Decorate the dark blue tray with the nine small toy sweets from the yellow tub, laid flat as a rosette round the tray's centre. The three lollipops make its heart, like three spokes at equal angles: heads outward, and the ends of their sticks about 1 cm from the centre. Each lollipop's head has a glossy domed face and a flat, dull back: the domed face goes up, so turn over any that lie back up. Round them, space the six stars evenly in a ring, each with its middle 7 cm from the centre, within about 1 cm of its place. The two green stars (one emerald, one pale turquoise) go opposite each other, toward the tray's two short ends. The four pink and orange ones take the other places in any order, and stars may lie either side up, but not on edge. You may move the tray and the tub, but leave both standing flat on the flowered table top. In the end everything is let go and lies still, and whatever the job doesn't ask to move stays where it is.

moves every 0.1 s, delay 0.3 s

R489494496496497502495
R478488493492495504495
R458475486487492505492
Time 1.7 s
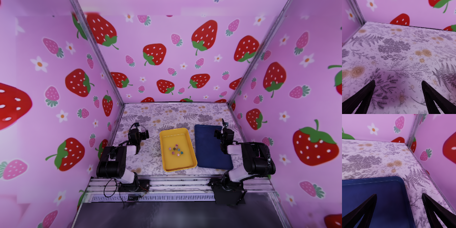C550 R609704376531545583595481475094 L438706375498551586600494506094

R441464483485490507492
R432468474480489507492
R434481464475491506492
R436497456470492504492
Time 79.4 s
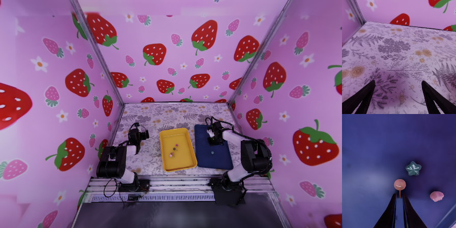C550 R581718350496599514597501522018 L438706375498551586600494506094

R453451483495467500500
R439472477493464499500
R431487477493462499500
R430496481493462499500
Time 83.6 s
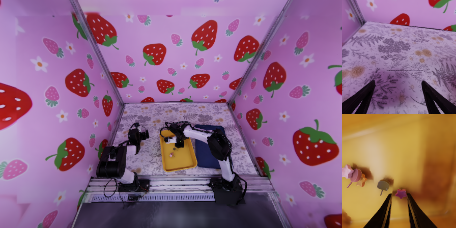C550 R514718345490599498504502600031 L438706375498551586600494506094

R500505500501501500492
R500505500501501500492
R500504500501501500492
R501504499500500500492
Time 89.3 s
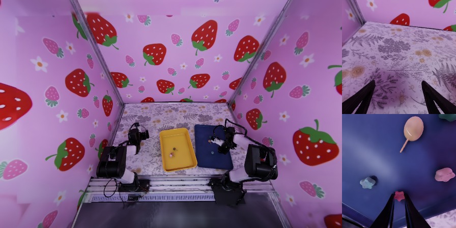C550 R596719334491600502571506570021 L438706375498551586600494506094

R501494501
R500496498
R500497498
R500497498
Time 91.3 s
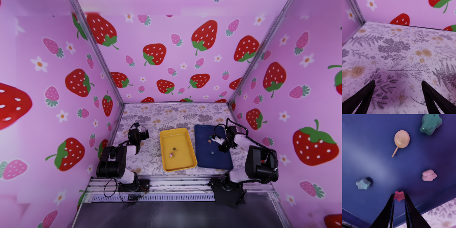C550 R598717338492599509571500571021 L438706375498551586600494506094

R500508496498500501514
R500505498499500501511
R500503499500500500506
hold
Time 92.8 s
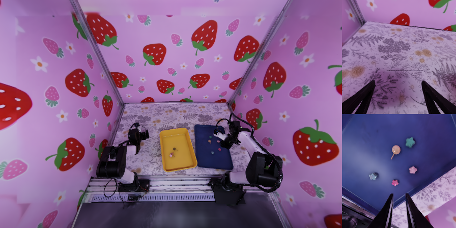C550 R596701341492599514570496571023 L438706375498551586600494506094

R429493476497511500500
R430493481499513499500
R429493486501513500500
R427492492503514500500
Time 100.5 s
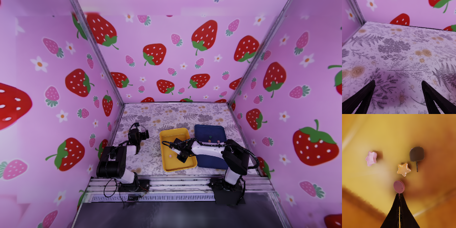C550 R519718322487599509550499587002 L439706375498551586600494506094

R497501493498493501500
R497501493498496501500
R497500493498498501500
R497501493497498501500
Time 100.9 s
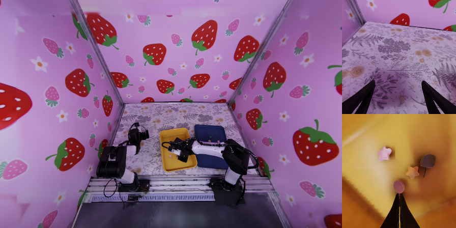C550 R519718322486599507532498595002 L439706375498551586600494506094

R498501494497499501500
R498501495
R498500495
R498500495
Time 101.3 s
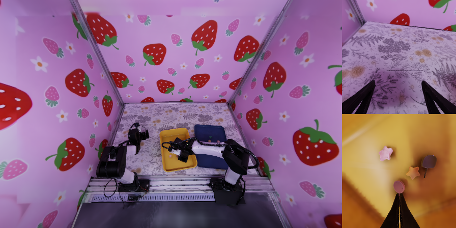C550 R519718322486599507531498595002 L439706375498551586600494506094

R498500496
R498500496
R498500496
R498500496
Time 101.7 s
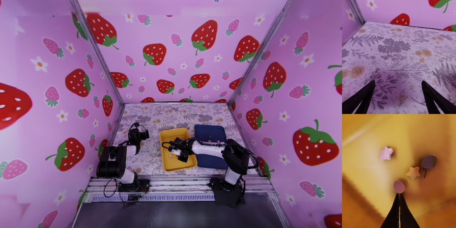C550 R519718322485599506530499595002 L439706375498551586600494506094

R499500497
R499500497
R499500498
R500500498
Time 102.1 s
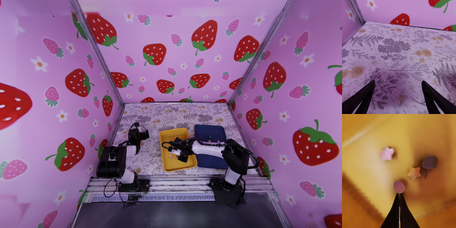C550 R519718321485599505530499595002 L439706375498551586600494506094

hold
hold
R500501498500487500500
R500501498500474500500
R500501498500476500500
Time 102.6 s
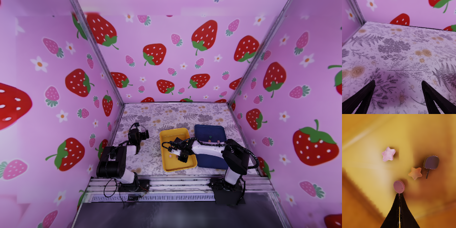C550 R519718321484599505530500595002 L439706375498551586600494506094

R501501499500483499500
R502501501501491499513
R502501501501495498514
R502501502501497498510
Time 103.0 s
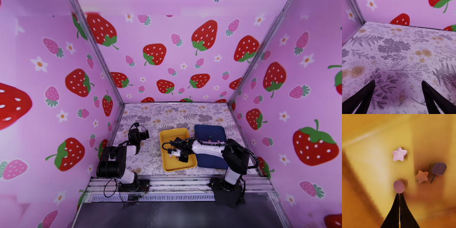C550 R518718320482598501514501599002 L439706375498551586600494506094

R503501507503499498500
R503501508504499498500
R503501508504499498500
R503501508504499498500
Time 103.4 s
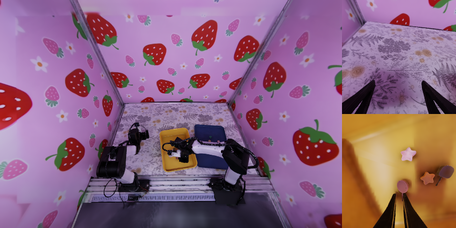C550 R518718318482598498509504600014 L439706375498551586600494506094

R503501507504500498500
R504493507504500498500
R505486507503500498500
R496477510504496499517
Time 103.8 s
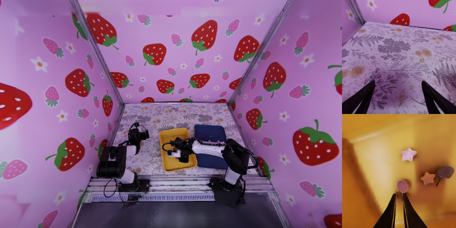C550 R518718318482598498508504600014 L439706375498551586600494506094

R486468513504493501517
R468466520505483507509
R457471523505474512500
R462481518503468513500
R469487514502466514500
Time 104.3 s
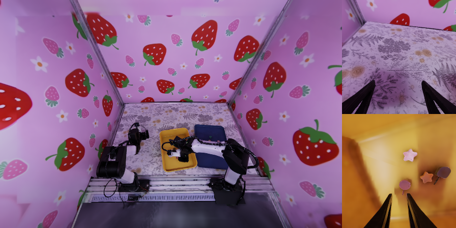C550 R516714319482598496504505600031 L439706375498551586600494506094

R481490512502474512500
R486490511503482509500
R490489510504489507500
R491487512505494505500
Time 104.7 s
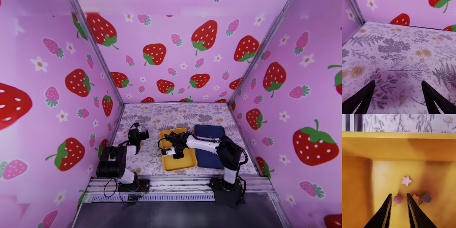C550 R506712321473595487475506597031 L439706375498551586600494506094

R493486513506497504500
R493486514506499503500
R494487514506500503500
R495487514506500503500
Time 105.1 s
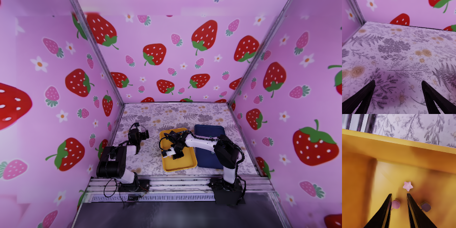C550 R504713321471594481463507593031 L439706375498551586600494506094

R497490512505500502500
R499493510504501501500
R500495507503501500500
R500496504
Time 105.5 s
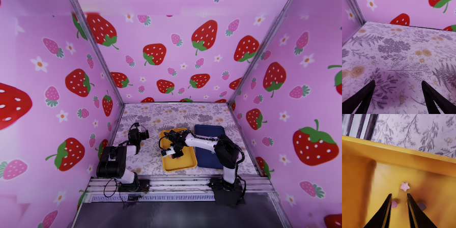C550 R503711322469593483462504592031 L439706375498551586600494506094

R501497502
R501498501
R501498500
R500498500
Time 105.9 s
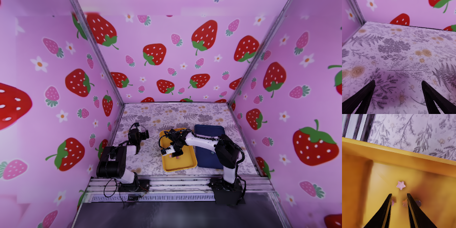C550 R502710324468594485463502593031 L439706375498551586600494506094

R500498500
R500498500
R499498500
R499498500
R499498500
R499498500
R499498500
R495506500500501501500
R491515500500502501500
R489520499
R490526498
R493529496
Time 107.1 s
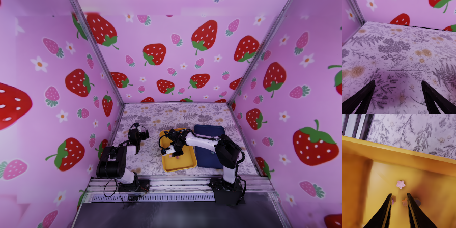C550 R503710324469594486463502593031 L439706375498551586600494506094

R496532493498500497500
R500529492498500496500
R501525493498500496500
R502522494498500496495
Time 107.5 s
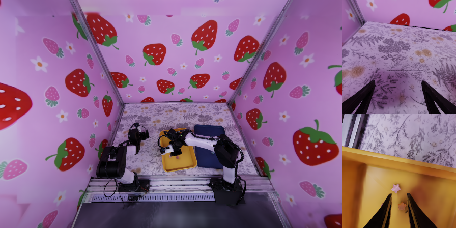C550 R499711326465593488465499594031 L439706375498551586600494506094

R502522494498500496495
R503522493497500496492
R503522493497500496492
R504519493497500496492
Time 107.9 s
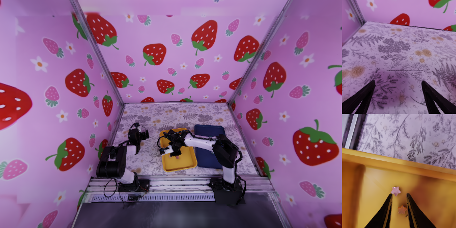C550 R499713326465593488465498594028 L439706375498551586600494506094

R502511495499500498492
R502509497499500498492
R502509498499500498493
R503509499500500498495
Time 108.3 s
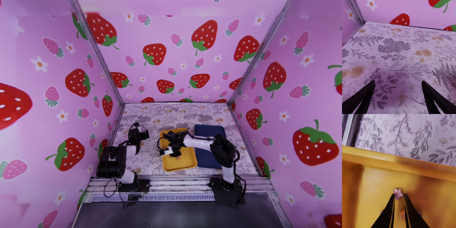C550 R499716325466593487465500594017 L439706375498551586600494506094

R503508499500500498495
R503508499500500498495
R503506499
R500496500
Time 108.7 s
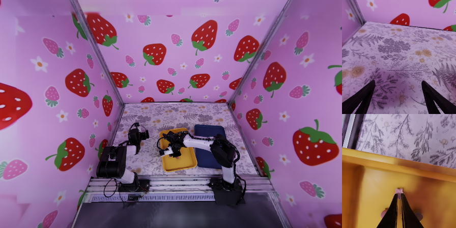C550 R499716324466593487465501594006 L439706375498551586600494506094

R501496500
R501496500
R501496501
R500496501
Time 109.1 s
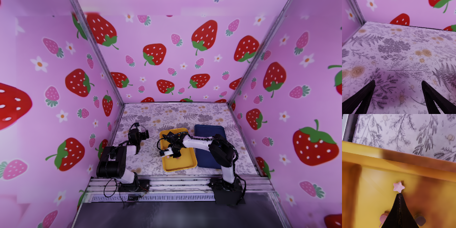C550 R499718324467594487465501594000 L439706375498551586600494506094

R501496500
R500496501
R501496501
R500496501
R501496500
R501496501
R500496501
R501496501
R501496501
R500496501
R500496500
R500496500500500500531
R501496501500500500531
R502496499500500500518
R502496499
R502496499
R502496499
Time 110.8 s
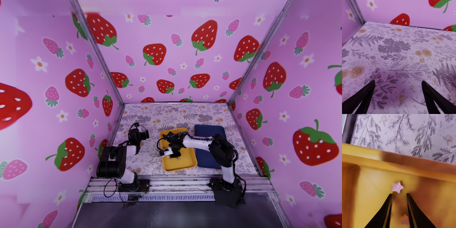C550 R499718325467594487465500594030 L439706375498551586600494506094

R501491498
R500487497499501500500
R493485495499504501500
R485484493499507503500
R481486494500507504500
R479488497501507506500
R482490503502506506500
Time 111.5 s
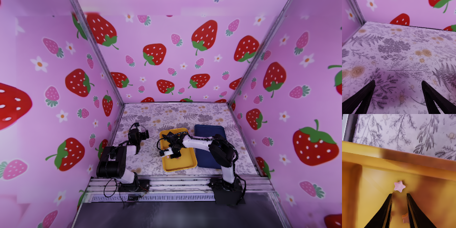C550 R500718323469594486467503594030 L439706375498551586600494506094

R484493507503504506500
R487496508503503506500
R488498508503502506500
R489500507503501505500
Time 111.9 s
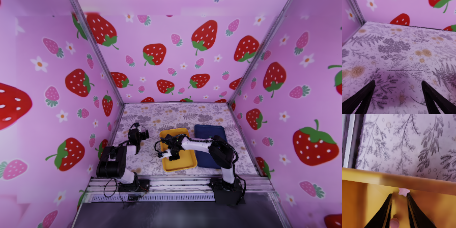C550 R497718320469594485471505596030 L439706375498551586600494506094

R491501506502501505500
R491501506502500504500
R492500505502500504500
R492500505502500504500
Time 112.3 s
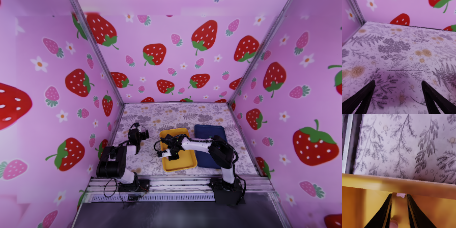C550 R496718320467594487473504596030 L439706375498551586600494506094

R492500505502500504500
R493500505502500503500
R494500504501500503500
R496500503
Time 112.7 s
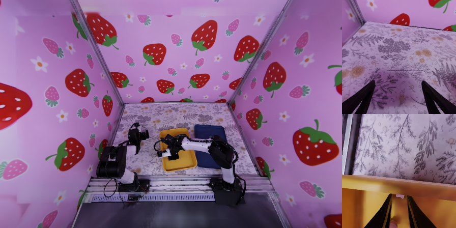C550 R496718320467593487473504596030 L439706375498551586600494506094

R497500502
hold
hold
hold
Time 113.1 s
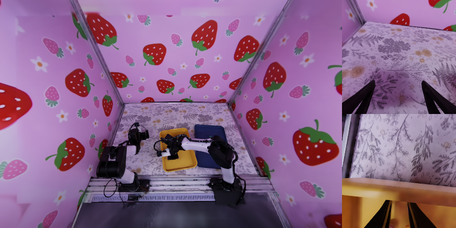C550 R494718321464593488473501596030 L439706375498551586600494506094

hold
R500496499
R500492499
R499491498
R497490498
R496491499
R495492500
R496495500
R496499500
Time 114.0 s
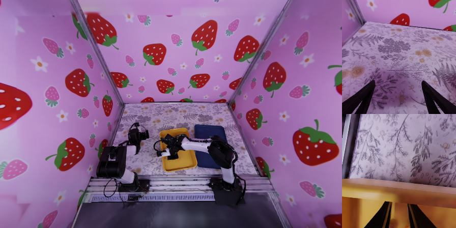C550 R494718322464593489473501596030 L439706375498551586600494506094

R497500499
R497501499
R497500499
R497500499
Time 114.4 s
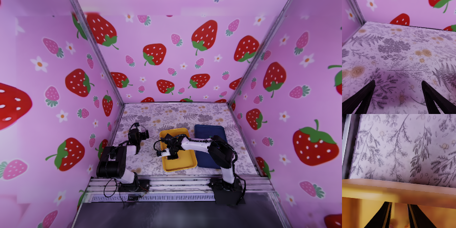C550 R494718322464593489473501596030 L439706375498551586600494506094

R498500499
R498500499
R498500499
R498500499
R498500499
R498500499
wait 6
R501500499500500500495
R502500500500500500495
R502500500500500499495
R503500499500500499495
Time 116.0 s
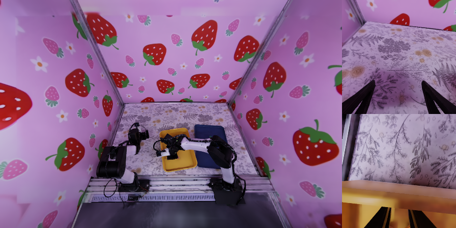C550 R493718322464592488473501596029 L439706375498551586600494506094

R503500499
R503500499
R503499500
R503500500
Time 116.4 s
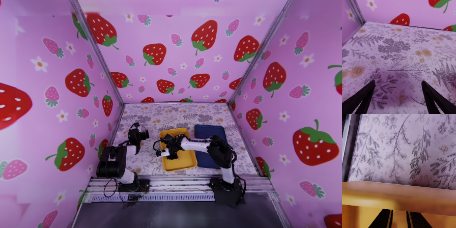C550 R493718322463592489473501596022 L439706375498551586600494506094

R502499500
R502499500
R502499500
R502500500
R502500500
hold
R502500500500500500495
R502499500500500500495
R502500500500500500495
R502500500500500500495
R502500500500500500495
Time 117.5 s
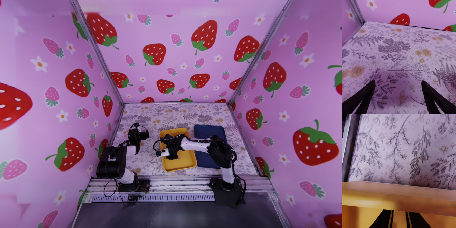C550 R493718322463592489473501596020 L439706375498551586600494506094

R502500500500500500508
hold
hold
hold
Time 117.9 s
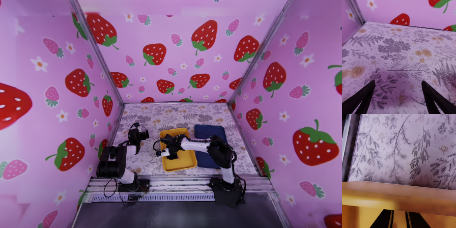C550 R493718322463592489473501596020 L439706375498551586600494506094

hold
R504498500
R506497501
R509496501
R512495503
R512495504
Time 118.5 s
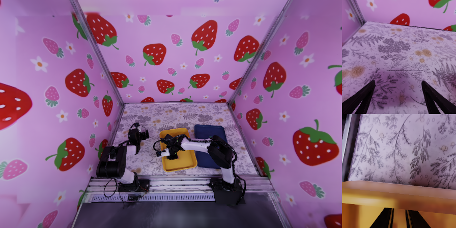C550 R493718321463592489473501596020 L439706375498551586600494506094

R509495506
R504495505
R500495505
R499495504
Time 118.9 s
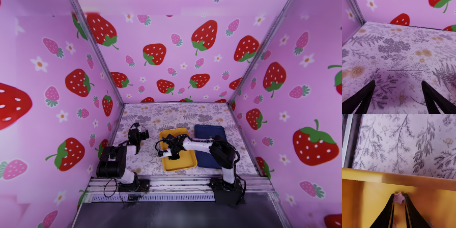C550 R497718321464593488473502596020 L439706375498551586600494506094

R499495504
R499495504
R498495505
R498495505
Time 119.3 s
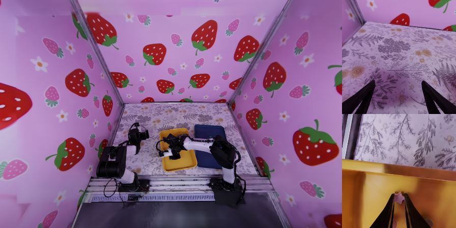C550 R498718321465593487472502596020 L439706375498551586600494506094

R497495504
R497495504
R496496503
R496496503
R495496503
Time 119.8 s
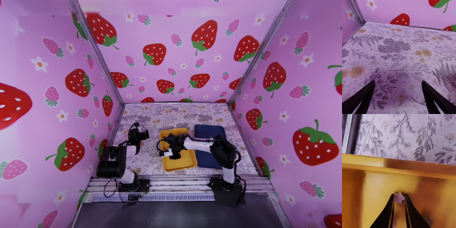C550 R499718321465593487472503596020 L439706375498551586600494506094

R495496503
R496496503
R496496502
R496497502501500501516
R497498502501500501516
R498499501501500500510
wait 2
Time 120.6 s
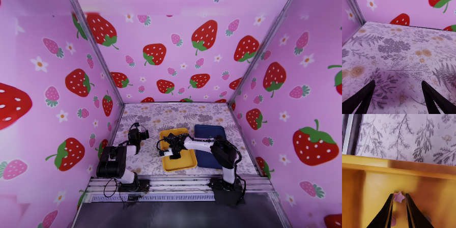C550 R498717322464593488472502596030 L439706375498551586600494506094

hold
R500499499501500497500
R501497498501500494500
R503497497502501490500
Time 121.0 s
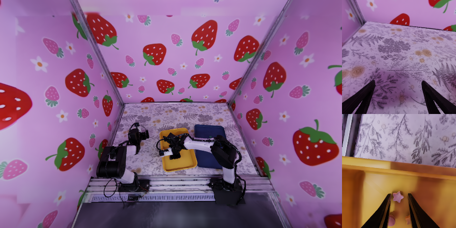C550 R498717322464593488472501596035 L439706375498551586600494506094

R506500493502501486500
R509507490501501485500
R511513491499501486500
R513520493498502488500
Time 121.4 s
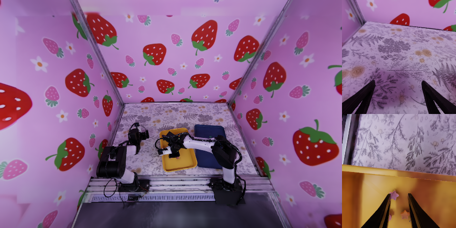C550 R496713324466594492472498596035 L439706375498551586600494506094

R512524494497502490500
R510524494496502492500
R508524493496501493500
R507523493496501494500
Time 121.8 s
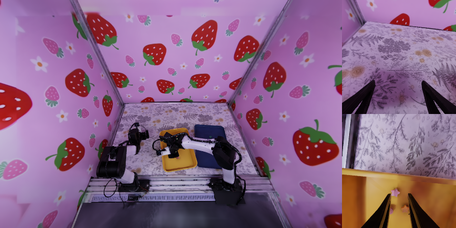C550 R496711323471596495472496596035 L439706375498551586600494506094

R507523493497501494500
R507522494497501494500
R507523493497501494500
R508523492496501494500
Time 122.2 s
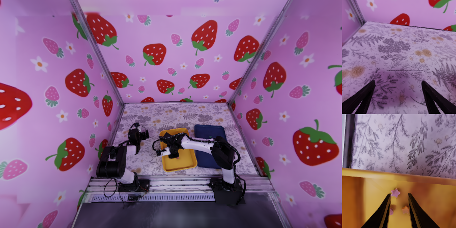C550 R497713323473596495472497596035 L439706375498551586600494506094

R508522492496501494500
R507521492496501495500
R507521492496501495500
R507521493496501495500
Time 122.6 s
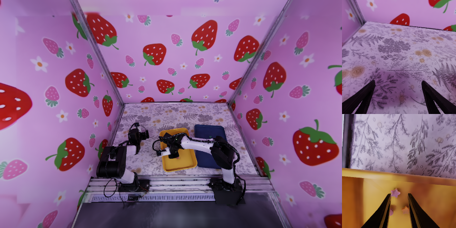C550 R497713324474596495472497596035 L439706375498551586600494506094

R507519493497501495500
R504511495498500497500
R501503497
hold
hold
